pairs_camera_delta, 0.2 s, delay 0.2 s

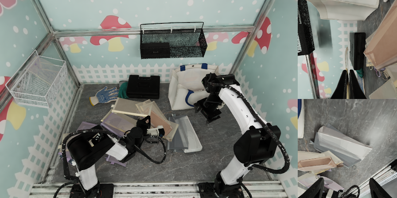R 269 92 806, -10 63 77, 48 71 -51, 73. L -3 106 890, 34 -64 69, -1 73 68, 2. Camera 886, -1 -64 -77

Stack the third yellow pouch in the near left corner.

R: position x=-55 y=-26 z=+16 rotation rx=+2.9 ry=-17.7 rz=-36.0 grip=+6 | L: position x=-151 y=-19 z=+43 rotation rx=-3.7 ry=-26.9 rz=-30.4 grip=-2
